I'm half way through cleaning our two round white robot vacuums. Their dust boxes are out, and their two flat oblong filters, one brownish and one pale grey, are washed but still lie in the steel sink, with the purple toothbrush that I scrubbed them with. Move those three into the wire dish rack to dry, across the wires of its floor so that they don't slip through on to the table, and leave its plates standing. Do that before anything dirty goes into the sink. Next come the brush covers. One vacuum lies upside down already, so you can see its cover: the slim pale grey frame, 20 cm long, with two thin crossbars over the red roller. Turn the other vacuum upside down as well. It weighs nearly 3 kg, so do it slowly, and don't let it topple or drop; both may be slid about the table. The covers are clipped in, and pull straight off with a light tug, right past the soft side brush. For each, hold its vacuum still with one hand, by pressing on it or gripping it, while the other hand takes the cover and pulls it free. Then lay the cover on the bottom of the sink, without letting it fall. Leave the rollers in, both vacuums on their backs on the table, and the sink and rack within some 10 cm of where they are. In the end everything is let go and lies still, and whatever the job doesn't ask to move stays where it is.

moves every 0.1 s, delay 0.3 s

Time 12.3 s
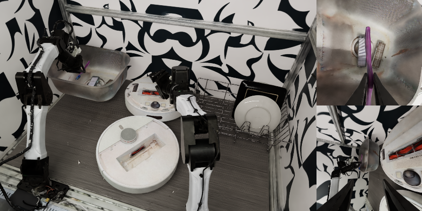C544 R492664459442527577536593495062 L404684496534586539594466491012

R474484523504501519495 L539451481507502473490
R473486521503501518500 L543448481508502471490
R477488517503501515500 L545445481509502470490
R482487514503501513500 L544443482509502469490
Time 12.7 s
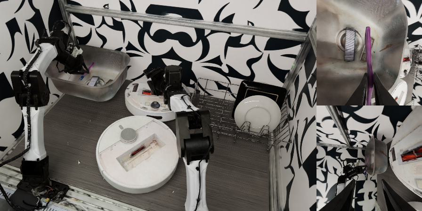C544 R484664466438517577520598495055 L412682489549580534586449494012

R486487511504501511500 L544442483509502469490
R488489509503501509500 L543443482509502469490
R489491506503501507500 L543444481509502468490
R489493504503501505500 L543443480509502468490
